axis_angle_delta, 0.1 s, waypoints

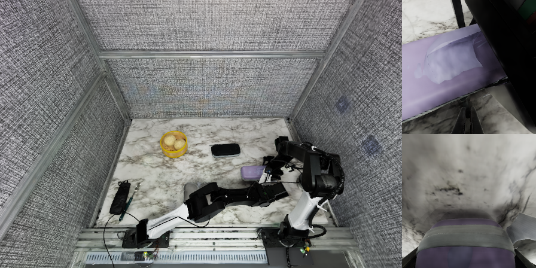R 312 -296 28, -1 26 -97, -100 -1 1, 82. L 244 -254 27, 66 -28 -70, -37 -93 2, 6. Camera -125 60 905, 63 0 -77, 0 -100 -1

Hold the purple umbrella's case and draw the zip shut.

right position: -0.1 0.1 1.4; rotation: 0.04 0.35 0.94 0.8; gripper: 7.2
left position: -0.1 3.1 1.4; rotation: 0.84 0.28 0.47 1.4; gripper: 0.0
